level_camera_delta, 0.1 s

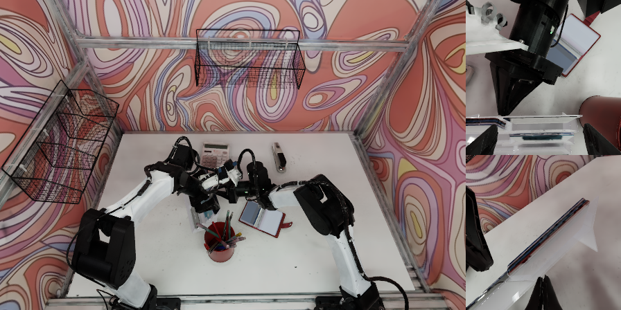R -58 816 494, -96 26 8, 21 50 84, 0. L -60 755 436, 55 81 17, 31 -1 -95, 87. Camera 891, 1 77 63, 100 -1 0

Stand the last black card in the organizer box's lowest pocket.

R500500500500500500500 L502503501500500500503
